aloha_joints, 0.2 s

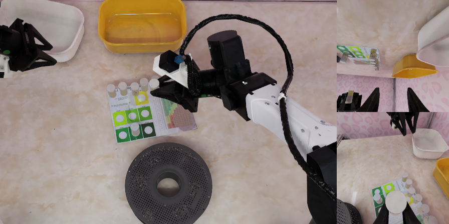R joints 23 107 71 -7 -50 -34, 373 1 164, 12 89 -44, 99 -14 -2, 19. L joints 7 127 115 -70 39 -106, 472 259 146, 19 -60 -77, 94 33 -2, 41. Camera 20 -6 877, 38 -2 -92, -1 -100 2
[0.128, 2.209, 2.012, -1.214, 0.680, -1.842, 0.45, 0.409, 1.859, 1.241, -0.120, -0.874, -0.601, 0.21]

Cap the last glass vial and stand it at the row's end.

[0.128, 2.209, 2.012, -1.214, 0.680, -1.842, 0.45, 0.410, 1.941, 1.135, 0.079, -0.862, -0.594, 0.00]
